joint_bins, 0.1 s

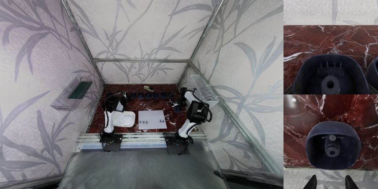R joints -12 105 79 -62 11 -107, 331 -404 99, 1 -20 -98, 100 9 0, 38. L joints -11 124 43 62 -15 -4, 488 246 43, 95 6 -31, 6 -100 -1, 84. Camera -140 32 867, 63 0 -78, 3 -100 2

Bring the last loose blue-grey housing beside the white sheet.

128 128 128 128 128 128 104 128 128 127 129 128 128 255
